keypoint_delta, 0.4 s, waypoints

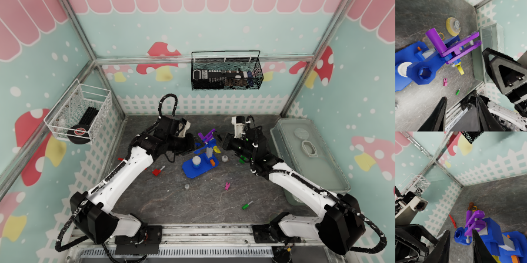R 89 594 459, -72 20 66, 59 67 44, 27. L 4 606 407, 74 60 31, 66 -74 -14, 36. Camera 883, 0 78 63, 100 0 0

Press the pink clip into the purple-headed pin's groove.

R523504496485536464494529479 L533522456471506553466486558
